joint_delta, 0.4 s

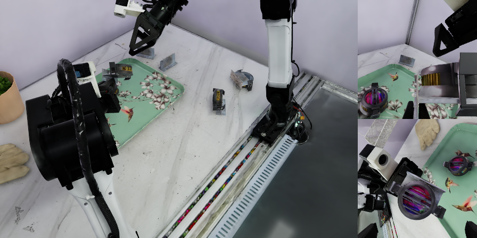R joints 10 106 91 -50 -59 -9, 377 -77 224, 5 88 -47, 59 -41 -70, 92. L joints -24 111 42 67 36 -12, 382 17 157, 48 -88 -1, -85 -47 25, 2. Camera -127 331 648, 43 -51 -75, -76 -65 1

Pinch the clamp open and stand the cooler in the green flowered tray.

R500500500500500500501 L499503504520489496498
